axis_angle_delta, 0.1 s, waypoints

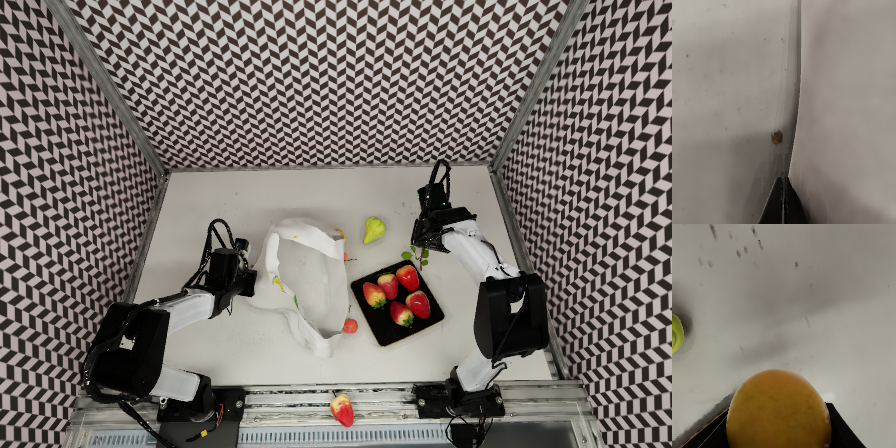R 382 -272 115, 36 -12 -93, -29 -96 1, 52. L 331 232 29, 61 -12 -78, -20 -98 0, 2. Camera -111 -29 978, 54 1 -84, -1 -100 -2

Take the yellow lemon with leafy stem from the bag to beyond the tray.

right position: 6.2 -5.1 0.8; rotation: -0.08 -0.78 0.63 8.8; gripper: 1.1
left position: 0.1 0.0 0.1; rotation: 0.99 0.16 -0.04 0.1; gripper: 0.0
